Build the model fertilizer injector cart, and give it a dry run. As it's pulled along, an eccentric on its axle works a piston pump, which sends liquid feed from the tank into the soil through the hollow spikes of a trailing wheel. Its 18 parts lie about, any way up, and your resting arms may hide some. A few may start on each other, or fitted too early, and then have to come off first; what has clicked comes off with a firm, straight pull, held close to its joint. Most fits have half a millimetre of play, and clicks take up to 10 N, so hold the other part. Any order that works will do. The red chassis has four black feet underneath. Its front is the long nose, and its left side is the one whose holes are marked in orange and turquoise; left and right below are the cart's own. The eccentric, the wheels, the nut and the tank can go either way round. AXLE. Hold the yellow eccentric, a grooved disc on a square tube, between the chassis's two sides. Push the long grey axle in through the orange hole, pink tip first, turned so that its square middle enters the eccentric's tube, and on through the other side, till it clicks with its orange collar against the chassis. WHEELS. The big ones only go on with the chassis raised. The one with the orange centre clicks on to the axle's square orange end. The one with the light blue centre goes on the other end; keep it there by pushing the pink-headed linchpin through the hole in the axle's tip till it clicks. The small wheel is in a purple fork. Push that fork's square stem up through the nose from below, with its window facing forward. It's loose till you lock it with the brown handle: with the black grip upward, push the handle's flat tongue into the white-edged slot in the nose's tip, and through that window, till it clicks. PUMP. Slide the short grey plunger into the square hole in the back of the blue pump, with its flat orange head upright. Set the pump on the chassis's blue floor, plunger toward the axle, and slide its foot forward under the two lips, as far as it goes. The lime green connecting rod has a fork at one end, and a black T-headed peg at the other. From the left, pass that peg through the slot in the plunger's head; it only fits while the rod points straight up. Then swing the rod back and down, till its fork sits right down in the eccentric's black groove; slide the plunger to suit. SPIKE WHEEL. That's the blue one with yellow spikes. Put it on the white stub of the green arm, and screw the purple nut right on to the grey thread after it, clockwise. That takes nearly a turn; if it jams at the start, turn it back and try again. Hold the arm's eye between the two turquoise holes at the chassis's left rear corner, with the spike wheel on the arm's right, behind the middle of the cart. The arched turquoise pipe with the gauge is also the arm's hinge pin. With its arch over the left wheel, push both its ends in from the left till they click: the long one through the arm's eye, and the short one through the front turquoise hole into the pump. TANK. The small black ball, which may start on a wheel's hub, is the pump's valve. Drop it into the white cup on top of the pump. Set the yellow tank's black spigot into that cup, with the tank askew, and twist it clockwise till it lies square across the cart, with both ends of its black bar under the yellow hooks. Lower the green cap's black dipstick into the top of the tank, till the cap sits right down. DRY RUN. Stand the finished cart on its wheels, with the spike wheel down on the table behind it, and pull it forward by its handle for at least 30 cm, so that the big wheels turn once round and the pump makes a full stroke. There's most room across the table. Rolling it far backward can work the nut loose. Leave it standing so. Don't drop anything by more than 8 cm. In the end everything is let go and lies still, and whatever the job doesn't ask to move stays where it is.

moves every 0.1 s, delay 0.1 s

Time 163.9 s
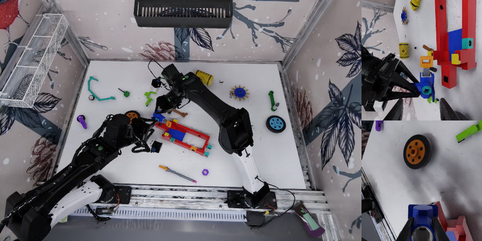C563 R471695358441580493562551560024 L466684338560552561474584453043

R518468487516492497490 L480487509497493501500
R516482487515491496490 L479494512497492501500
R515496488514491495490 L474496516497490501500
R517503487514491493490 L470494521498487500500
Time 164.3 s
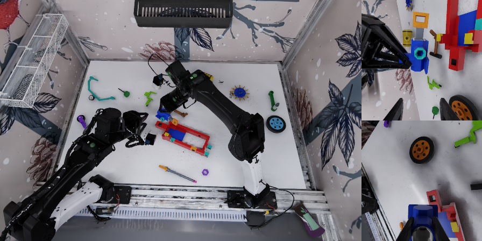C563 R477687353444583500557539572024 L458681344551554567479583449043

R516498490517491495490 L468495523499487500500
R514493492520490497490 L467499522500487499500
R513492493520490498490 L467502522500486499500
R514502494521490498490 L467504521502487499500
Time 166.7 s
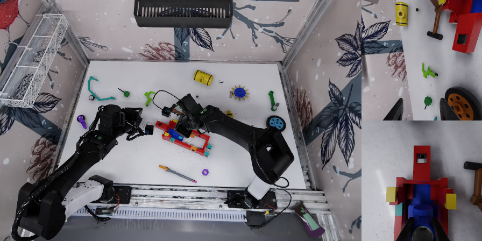C563 R491707343454587520540500591024 L453692354543554572484583447044

L501504497
L501504497
L501505497
L501504497
L501504497
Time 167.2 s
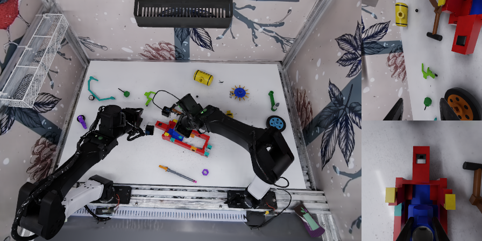C563 R490707343454587520540500591024 L453693354543555572484583446044

hold
hold
hold
hold
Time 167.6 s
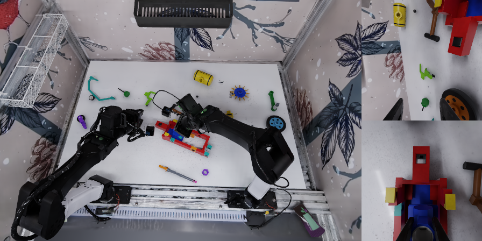C563 R490707343454587520540500591024 L453694353543555571485583446044

hold
R500501500
R501503501
R501507501
R501510500
R502515499
R503518499
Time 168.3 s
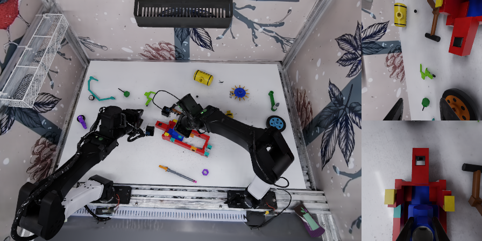C563 R490708344453586521540500591024 L453693353543555572485583446044

R502516500
R502516500
R501517501
R502517500
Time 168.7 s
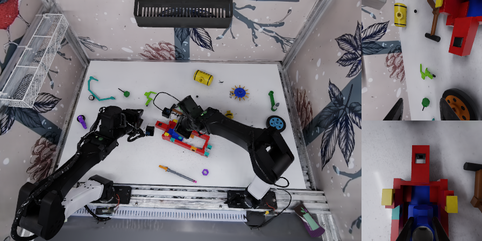C563 R490709344453585522540499591024 L453693353543555572485583446044

R502516499
R503515499497501499490
R503517497497501498490
R503517496497500498490
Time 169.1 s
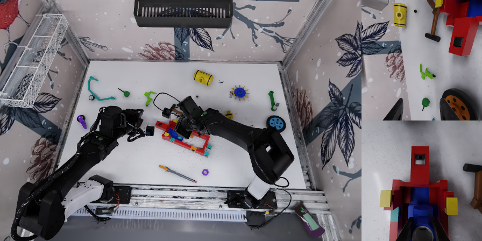C563 R490710344452585522540499591024 L453693353543555572485583446044

R502517496497500498490
R501517495497500498490
R500518495497500498490
R500520495497500498490
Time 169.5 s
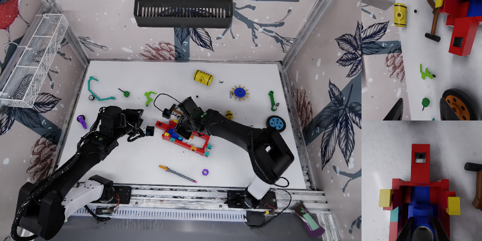C563 R490710343452585522540498592024 L453693353543555572485583446044

R501519496497501498490
R502518497496501498490
R502517498496501498490
R502516498496501497490
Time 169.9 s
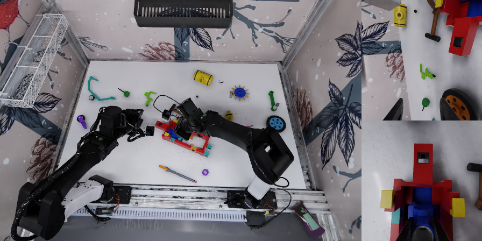C563 R489711343452585523540498592024 L453693353543555572485583446044

R502516498496501497490
R502515498497501498490
R502513498497501498490
R502508498
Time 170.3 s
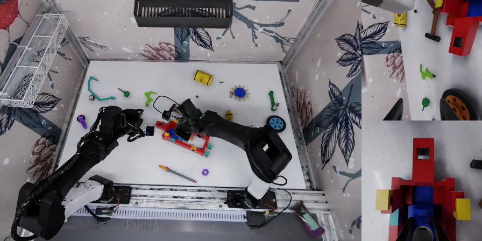C563 R490714343453586521541500591024 L453693353543555572485583446044

R501505499
R501502499
hold
hold
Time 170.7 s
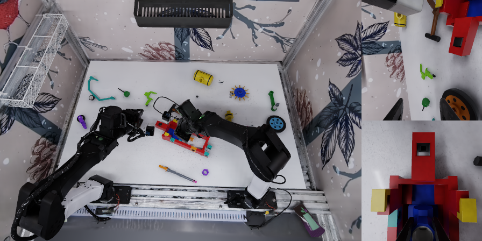C563 R490715343454586520541501591024 L453693353543555572485583446044

R499500500
R497500501
R494500502
R492500504
R487500505
R486500505
R488500504
R489500504
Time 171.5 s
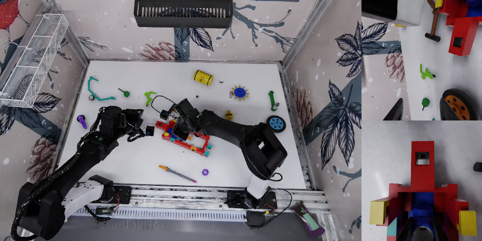C563 R487715344453586520541501591024 L453693353543555572485583446044

R490500504
R488500504
R488500504
R488500505
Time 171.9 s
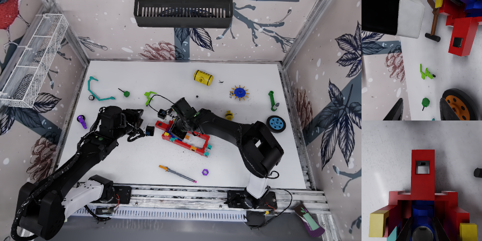C563 R484715345453586520541501591024 L453693353543555572485583446044

R491500504
R494500502
R497500501
R497500501
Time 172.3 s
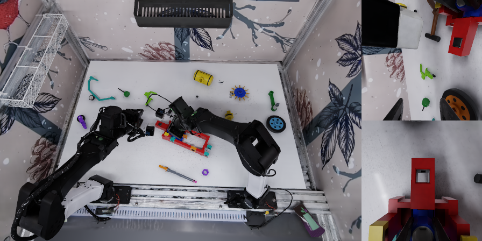C563 R483715346453586520541501591024 L453693353543555572485583446044

R497500501
R497500501
R498500500
R498500500
hold
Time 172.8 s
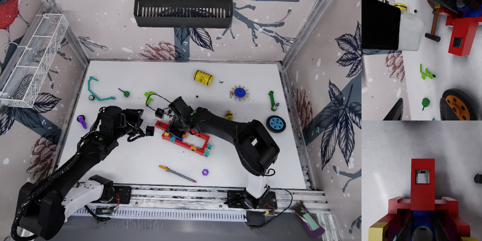C563 R483715346454586520541501591024 L453693353543555572485583446044

hold
hold
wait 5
R499499501501500500514
R499499501501500500511
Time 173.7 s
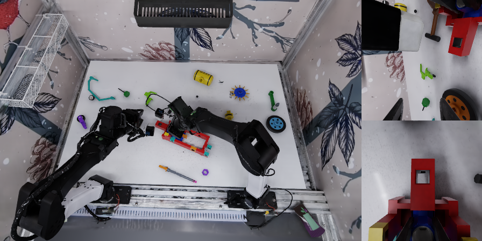C563 R483715346454587520541501591024 L453693353543555572485583446044

R499499501501500500509
R502497501
R504496501
R504496501
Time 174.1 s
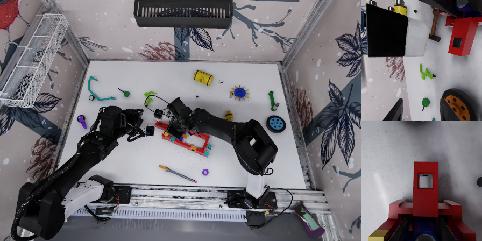C563 R481716346454586520540500591034 L453693353543555572485583446044

R506491500
R509487498
R515476496
R520465493
R523459494
R525460495500502500500
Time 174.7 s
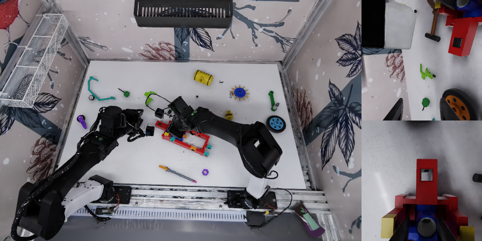C563 R484709344454586521541500591034 L453693353543555572485583446044

R524469507499508499500
R523478516498514499500
R524483527498520499500
R526485533498524499500
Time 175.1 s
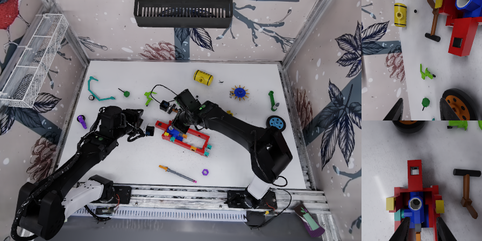C563 R490700349455586526550500586034 L453693353543555572485583446044

R526486536499526499500
R525490537498527499500
R525499537497528498500
R525506537496529497500
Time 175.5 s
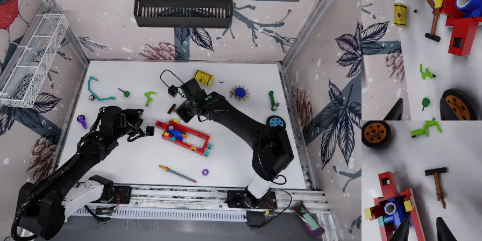C563 R496694361462584538570500571034 L453693353543555572485583446044

R526512536496529497500
R526514537497529498500
R527520537498528498500
R526524538498528499500
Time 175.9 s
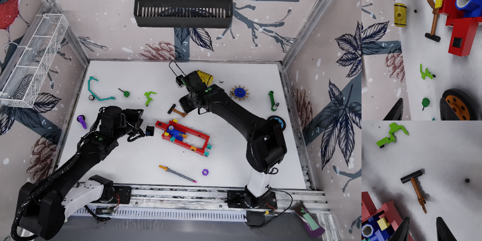C563 R502697372473586544587502550034 L453693353543555572485583446044

R519519527499521499500
R517519528500520500500
R516520530502521500500
R514518529502519500500
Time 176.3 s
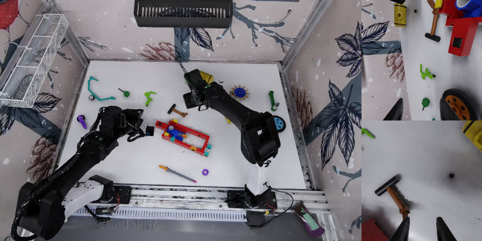C563 R507704379483587546595502531034 L453693353543555572485583446044

R516521529502519499500
R517519528502518499500
R515517527502517500500
R514515523502515500500
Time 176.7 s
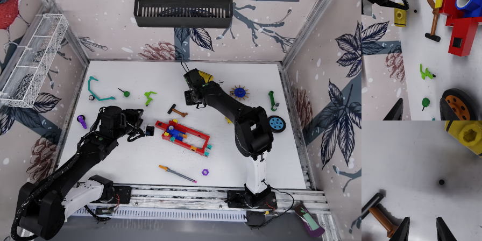C563 R511711386491587548599502516034 L453693353543555572485583446044

R513513519502513499500
R511511516502511499500
R510509515502510499500
R510509514501509499500
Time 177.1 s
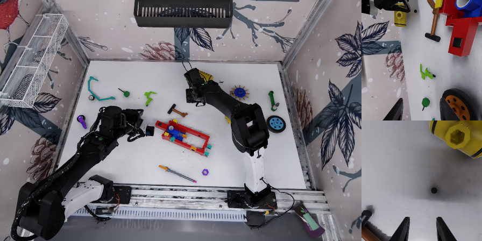C563 R513714390495587549600502506034 L453693353543555572485583446044

R510509513501508499500
R511509511501507498500
R511510510500507498500
R510508509501506498500
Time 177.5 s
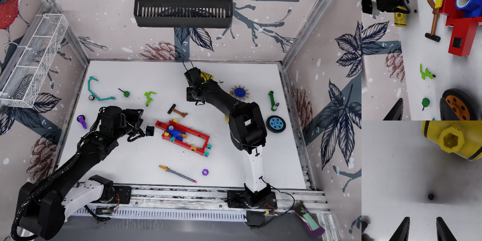C563 R514716393497587549600503501034 L453693353543555572485583446044

R509507507501505498500
R509505505500504498500
R508505504500503498500
R507505504500503498500
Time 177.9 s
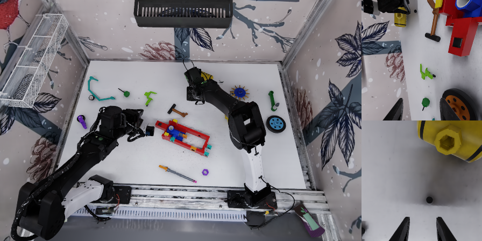C563 R514716394498587550600503499034 L453693353543555572485583446044

R508506503500503497500
R506505502500502498500
R504503502
R502501501
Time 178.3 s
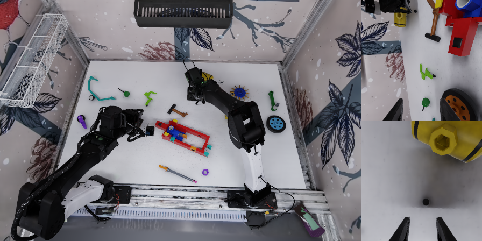C563 R516718394501587550600501497034 L453693353543555572485583446044

hold
hold
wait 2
R500504502
R501508504
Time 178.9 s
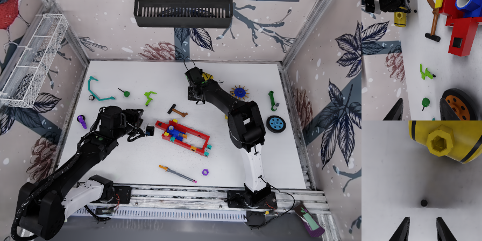C563 R516717395501587550600501496034 L453693353543555572485583446044

R501513506
R502515507500501500500
R501513508
R499507506
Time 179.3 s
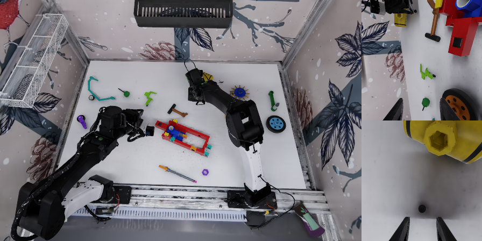C563 R517723396502587549600501495034 L453693353543555572485583446044

R499504506
R498502507
R498503508
R499504507
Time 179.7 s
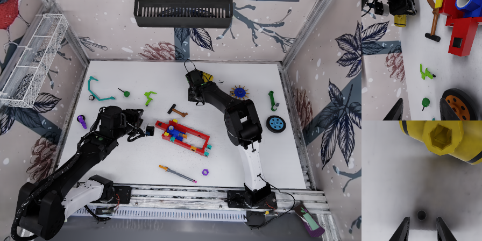C563 R517725398502587550600501495034 L453693353543555572485583446044

R499505505
R499504504
R499502504
R499500503
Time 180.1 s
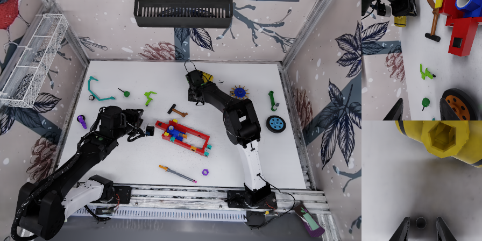C563 R517727399502587550600501494034 L453693353543555572485583446044

R499498503
R499498502
R499498502
R499499501
hold
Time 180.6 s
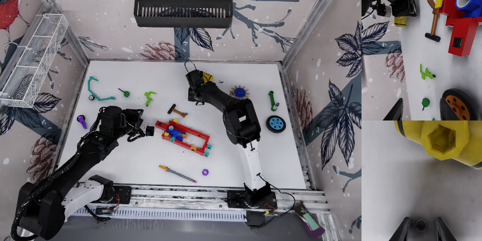C563 R517726399502586550600501494034 L453693353543555572485583446044

hold
hold
hold
hold
